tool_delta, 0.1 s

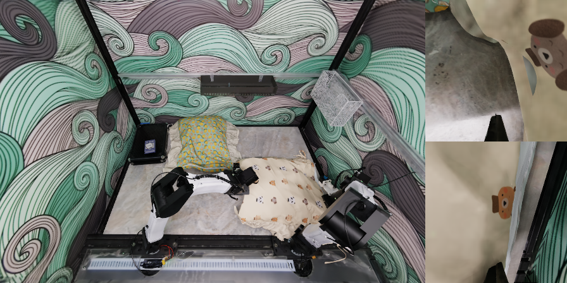R 539 818 316, 11 98 15, 98 -14 17, 0. L 129 817 399, 24 89 39, 97 -22 -9, 0. Camera 866, -1 75 66, 100 1 0

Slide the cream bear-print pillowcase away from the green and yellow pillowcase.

R496475505514502511500 L526524528491504511500
